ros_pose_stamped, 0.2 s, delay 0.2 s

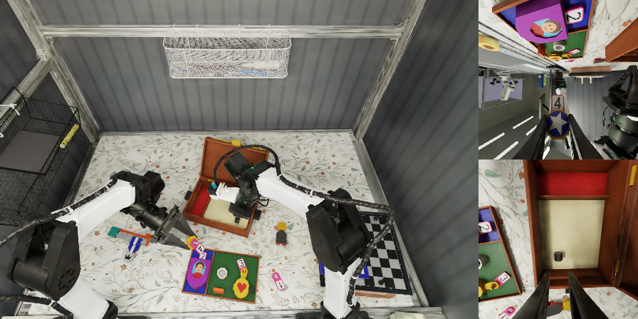R 319 -49 84, 12 24 -96, 94 -34 3, 29. L 185 84 164, -40 -79 -46, 90 -44 -3, 33. Camera -122 -49 882, 63 -1 -77, -2 -100 0
right_pose: {position: {x: 0.3191, y: -0.0489, z: 0.0837}, orientation: {x: -0.809, y: -0.572, z: -0.118, w: 0.065}}
right_gripper: {position: 0.0294}
left_pose: {position: {x: 0.1845, y: 0.0844, z: 0.1643}, orientation: {x: 0.721, y: 0.458, z: -0.447, w: 0.266}}
left_gripper: {position: 0.0329}

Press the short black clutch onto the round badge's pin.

right_pose: {position: {x: 0.3197, y: -0.0575, z: 0.0666}, orientation: {x: -0.810, y: -0.578, z: -0.080, w: 0.062}}
right_gripper: {position: 0.0286}
left_pose: {position: {x: 0.1845, y: 0.0845, z: 0.1641}, orientation: {x: 0.721, y: 0.458, z: -0.447, w: 0.266}}
left_gripper: {position: 0.0000}
